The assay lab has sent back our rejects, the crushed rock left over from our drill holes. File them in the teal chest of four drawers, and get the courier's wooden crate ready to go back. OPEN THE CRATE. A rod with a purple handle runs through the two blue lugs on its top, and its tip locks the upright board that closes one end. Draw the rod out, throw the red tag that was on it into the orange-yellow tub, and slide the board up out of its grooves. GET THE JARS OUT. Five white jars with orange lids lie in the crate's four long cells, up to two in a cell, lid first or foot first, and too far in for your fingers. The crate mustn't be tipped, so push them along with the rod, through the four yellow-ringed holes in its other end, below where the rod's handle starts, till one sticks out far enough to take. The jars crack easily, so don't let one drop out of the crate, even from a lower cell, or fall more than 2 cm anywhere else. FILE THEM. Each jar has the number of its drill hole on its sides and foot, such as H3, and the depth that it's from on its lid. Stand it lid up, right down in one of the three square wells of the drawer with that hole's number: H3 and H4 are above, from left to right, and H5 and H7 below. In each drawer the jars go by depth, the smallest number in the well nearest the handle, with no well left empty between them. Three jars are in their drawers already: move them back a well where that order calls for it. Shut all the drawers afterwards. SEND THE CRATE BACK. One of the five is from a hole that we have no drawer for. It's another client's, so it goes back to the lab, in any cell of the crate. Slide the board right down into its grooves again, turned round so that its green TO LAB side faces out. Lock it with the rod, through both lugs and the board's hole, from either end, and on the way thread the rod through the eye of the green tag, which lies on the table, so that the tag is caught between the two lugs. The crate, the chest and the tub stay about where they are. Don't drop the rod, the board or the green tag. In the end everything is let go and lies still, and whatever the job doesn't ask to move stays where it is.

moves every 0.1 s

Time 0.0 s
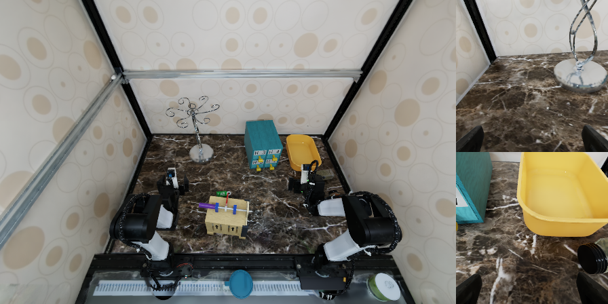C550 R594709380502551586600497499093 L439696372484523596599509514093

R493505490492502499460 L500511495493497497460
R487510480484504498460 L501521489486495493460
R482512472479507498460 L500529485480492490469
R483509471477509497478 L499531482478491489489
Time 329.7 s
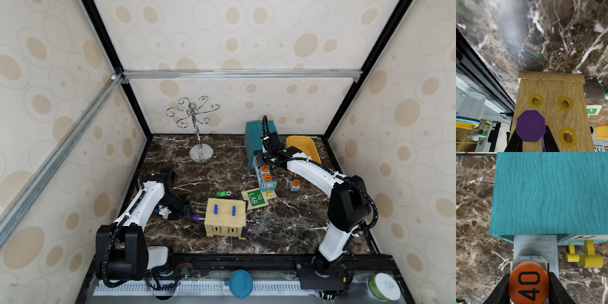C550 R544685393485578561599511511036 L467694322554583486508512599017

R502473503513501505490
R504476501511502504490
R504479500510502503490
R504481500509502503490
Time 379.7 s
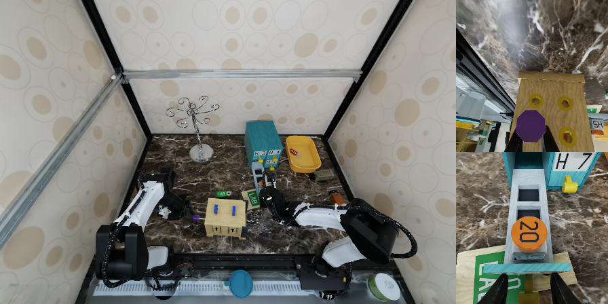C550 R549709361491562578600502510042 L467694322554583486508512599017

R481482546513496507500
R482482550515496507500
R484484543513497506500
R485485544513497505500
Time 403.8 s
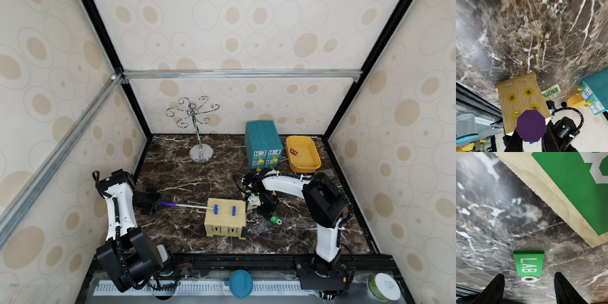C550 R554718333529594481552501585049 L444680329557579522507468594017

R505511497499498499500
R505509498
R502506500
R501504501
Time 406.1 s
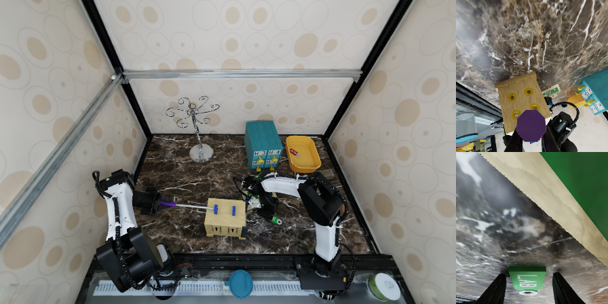C550 R556722333531593481551501586045 L444680329557579522507468595017

R500502500500500501492
R499502499500501501492
R499502498499501501492
R498502498499501501492
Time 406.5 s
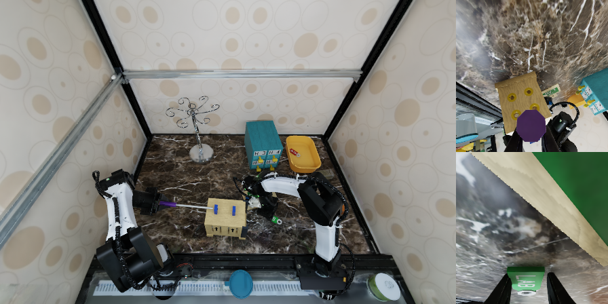C550 R556722333532593481551500586034 L444680329557579522507468595017

R499502498499501501492
R499502498499501501492
R499502499500501501492
R499502499500500501495
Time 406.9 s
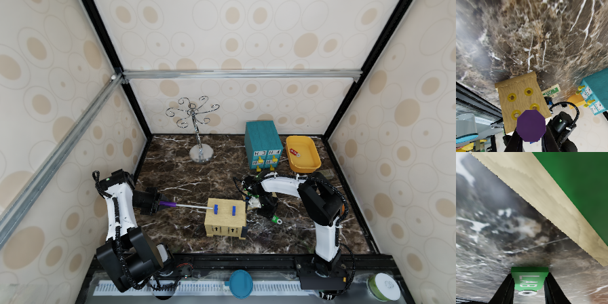C550 R556722333532593481551500586030 L444680329557579522507468595017

R499502499500500501495
R499502499500501501506
hold
R499502499
R499502499
R499502499
R499502499
R499502499
R499502499
R502482495498500500500
R505461491495500498500
R499449499497500505500
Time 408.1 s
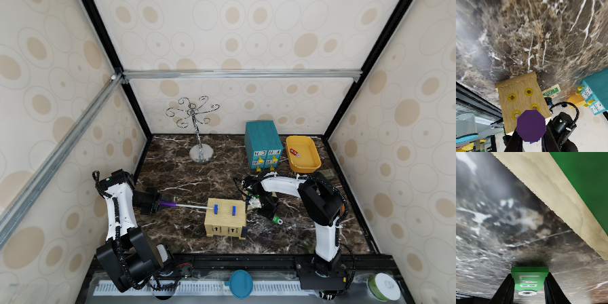C550 R556720333533592480551501586030 L444680329557579522507468595017

R491441509500501513500
R483445517505499520500
R480451523508498524500
R477456522509496525500
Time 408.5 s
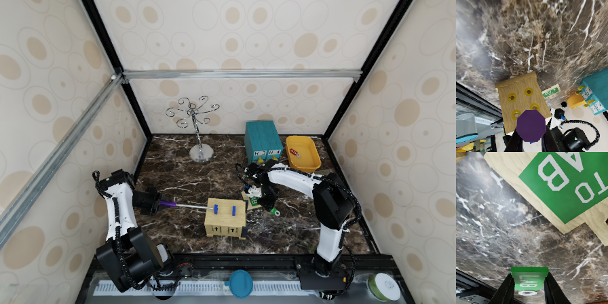C550 R551708339517597484551505586030 L444680329557579522507468595017

R473456523511494527500
R469453524513493529500
R466449525515492531500
R465446523515492531500
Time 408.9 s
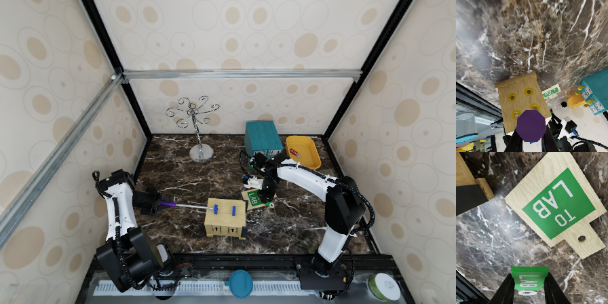C550 R544700345495600493546508588030 L444680329557579522507468595017

R464445522516491531500
R463443519516491532500
R463442517517490532500
R461441514517490533500
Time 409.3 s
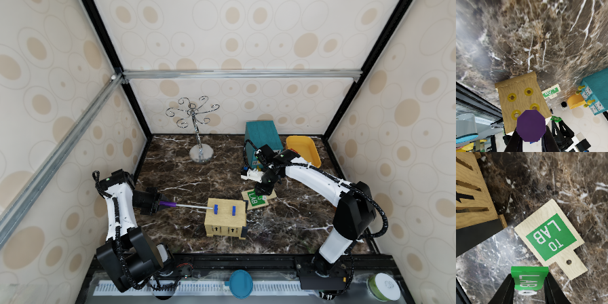C550 R536690350471596502538509592030 L444680329557579522507468595017

R460441511517490533500
R458441505516490533500
R457442500515490533500
R456441494515490534500
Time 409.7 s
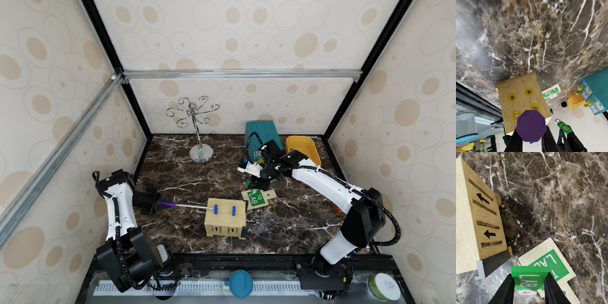C550 R525680352447584510530508595030 L444680329557579522507468595017

R455439491515490534500
R453436483515490535500
R452432479516490536500
R457435473515491535500
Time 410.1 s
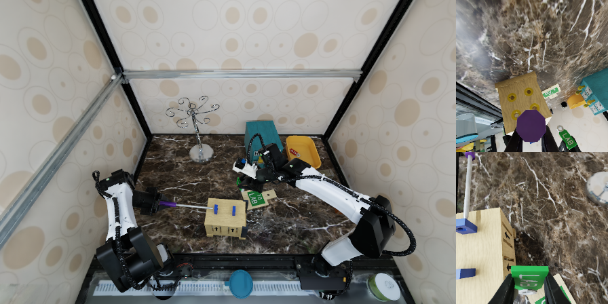C550 R513672347427567512520505598030 L444680329557579522507468595017

R460437471514492534500
R468442475512494530500
R472451472510495528500
R474459468509495526500
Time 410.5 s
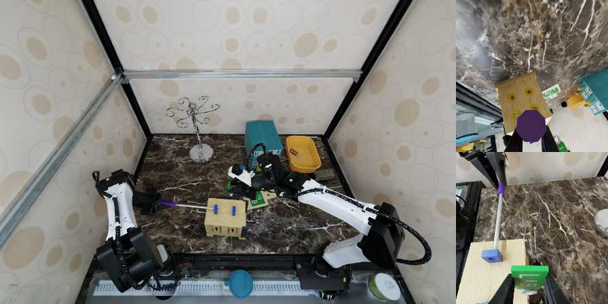C550 R504667338414550511514503599030 L444680329557579522507468595017

R475465461509495526500
R480464470509497523500
R487472481507499519500
R492478491506500515500
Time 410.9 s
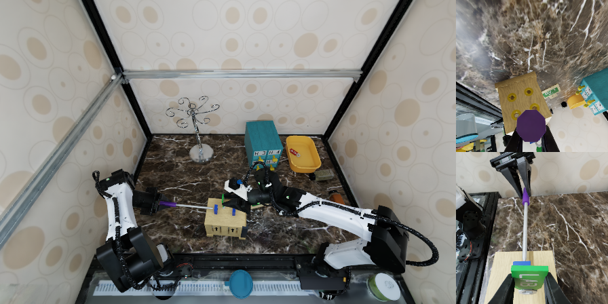C550 R498670328409541506508504600030 L444680329557579522507468595017

R495485492505500511500
R495486491504500509500
R496485495504500508500
R498486499504500507500
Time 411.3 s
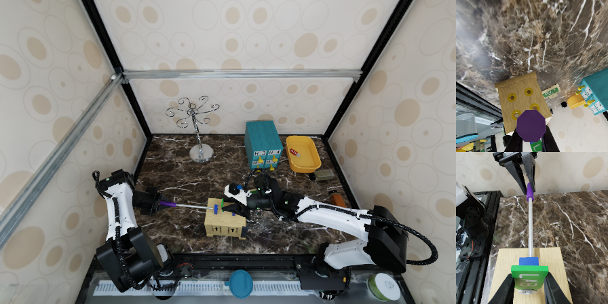C550 R498674325409541505508504600030 L444680329557579522507468595017

R499488501504500507500
R499489501504500506500
R499489501504500506500
R499489501504500505500
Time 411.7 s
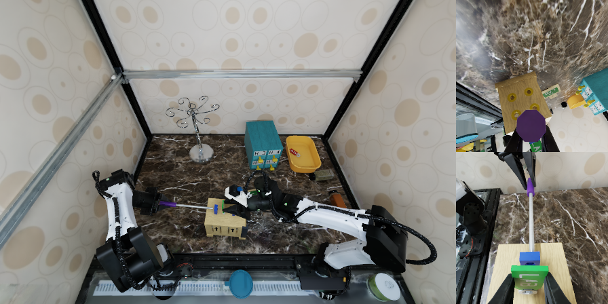C550 R498676325409541505508505600030 L444680329557579522507468595017

R499489501504500505500
R499492501503500504500
R499492501503500504500
R499492501503500504500
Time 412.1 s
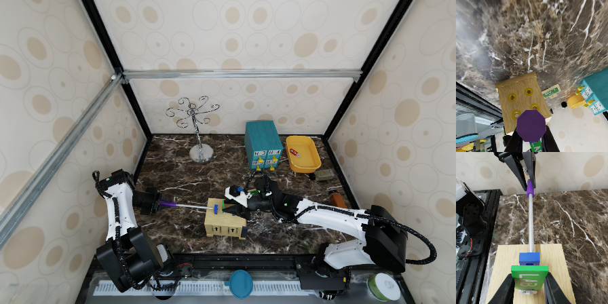C550 R498676325409540505508504600030 L444680329557579522507468595017

R500492501503500503500
R500492501503500503500
R500492501502500503500
R500492500502500503500
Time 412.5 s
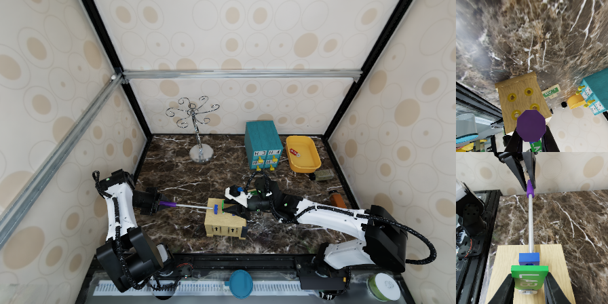C550 R498676325408540506508504600030 L444680329557579522507468595017

R500492500502500503500
R499492500502500502500
R500492500
R500492501
R500493501
R500493500
R500493500
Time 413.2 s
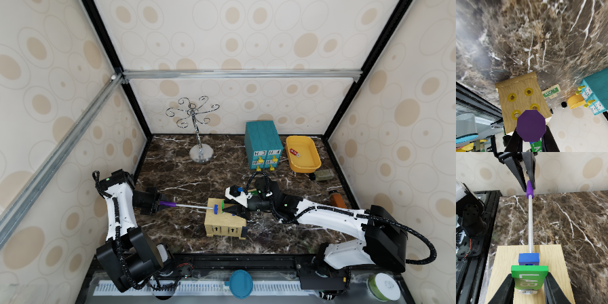C550 R498676325408539506508503600030 L444680329557579522507468595017

R500493501
R500495501
R499497500
R499497500
R499498500
R499497501
R499497501
R499497501
R499498500
R499498500
R499498501
R499498501
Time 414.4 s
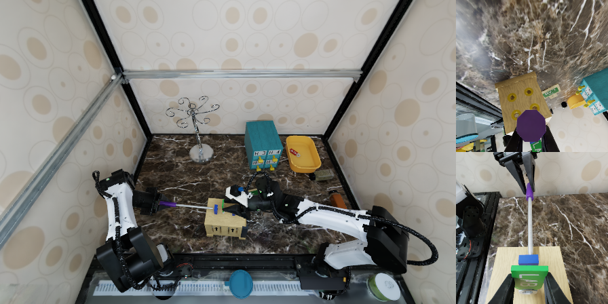C550 R498674325408538506508502600030 L444680329557579522507468595017

R499498500
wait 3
R500499500502499501500
R501497499504499503500
R500497499504499503500
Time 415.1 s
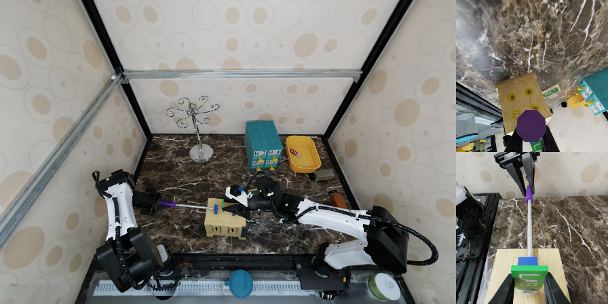C550 R498673326407537507508500600030 L444680329557579522507468595017

R501498498502499502500
R502502498
R502505498
R502505498
R502505498
R502505498
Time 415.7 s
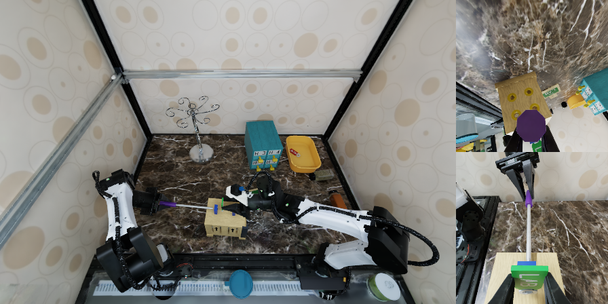C550 R498672326407535507507499600030 L444680329557579522507468595017

R502505497
R501504498
R501502498
hold
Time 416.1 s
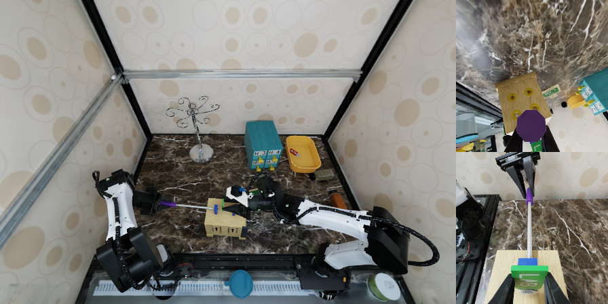C550 R498673325407536507507499600030 L444680329557579522507468595017

hold
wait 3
L502501498
L503501497500500499490
L503501497
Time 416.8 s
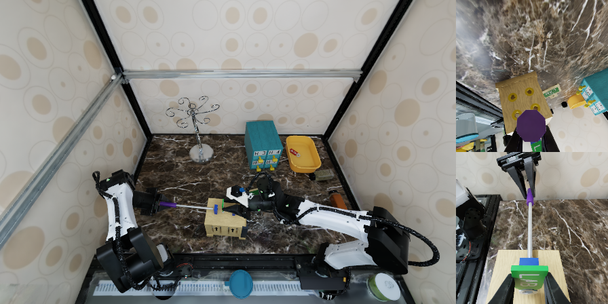C550 R498673325407536506507499600030 L444681329557579522507469595017

L502500498
hold
hold
hold
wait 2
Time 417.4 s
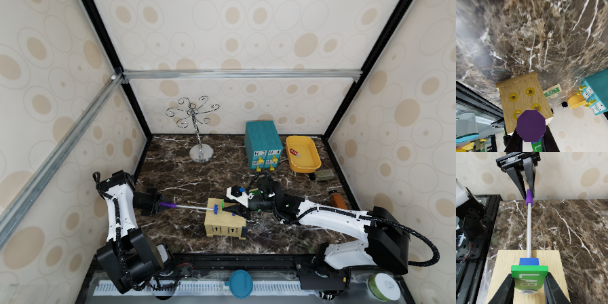C550 R498673325407536507507499600030 L444681329557579522507469595017

hold
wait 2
L503499502
L504499503
L506499503
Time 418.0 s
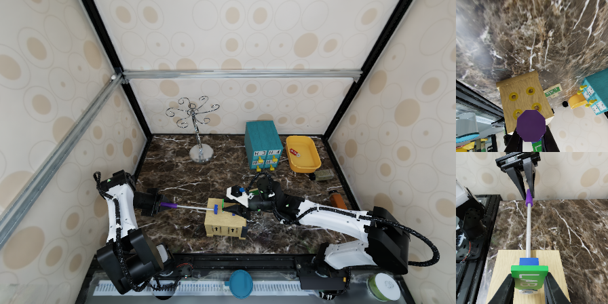C550 R498673325407536507507499600030 L445681328558579521508469595017

L506500503
L507500502
L509501500
L510501499
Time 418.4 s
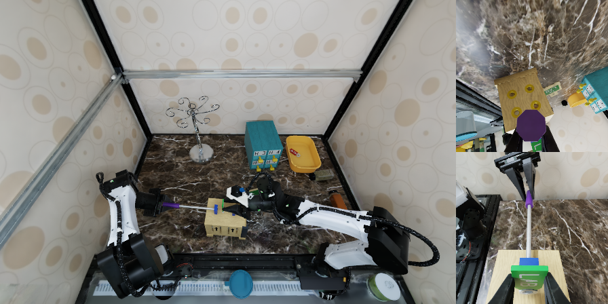C550 R498673325407536507507499600030 L448681328558578522507468595017

L504501500
hold
L500502501
L500502501
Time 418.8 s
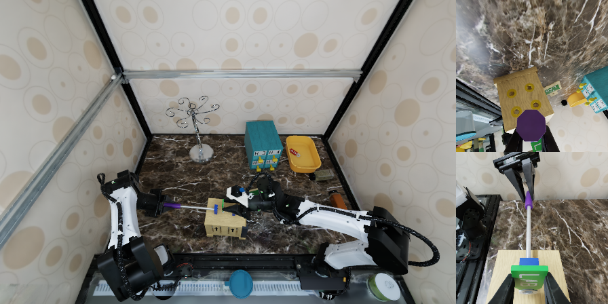C550 R498673325407536507507499600030 L449681328558578522506469595017

L499501502
L499501502
L498501502
L498501502
L498501502
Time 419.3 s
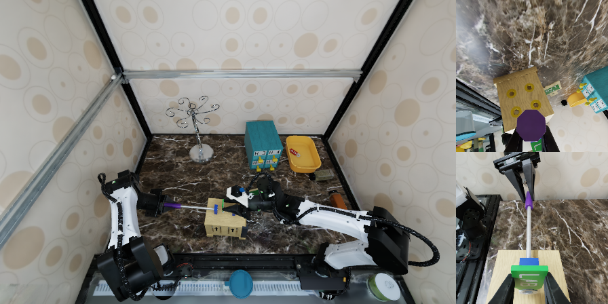C550 R498673325407536507507499600030 L449681328558578522506468595017

L499501501
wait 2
L502500501
L505500502
L505500502
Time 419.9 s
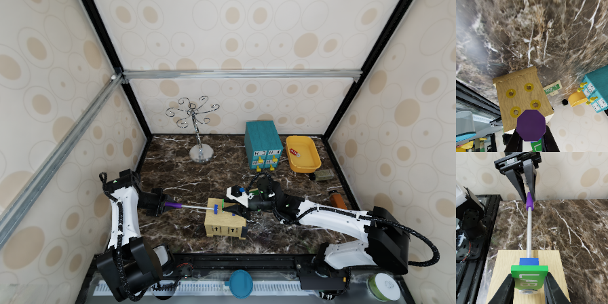C550 R498673325407536506507499600029 L450681329558578522508468594017

L505501501500498500490
L506501499
L506500499
L506499500
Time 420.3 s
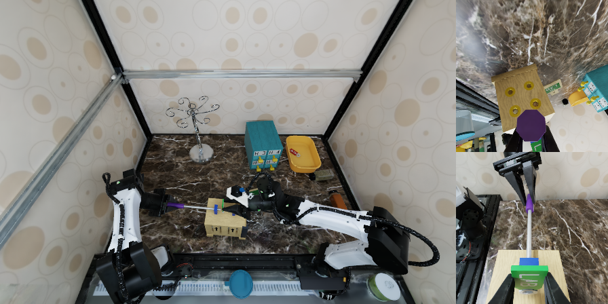C550 R498673325407536506507499600029 L452681328558578522507468595017

L506500500
L506500500
L506500499
L507500499499498501490
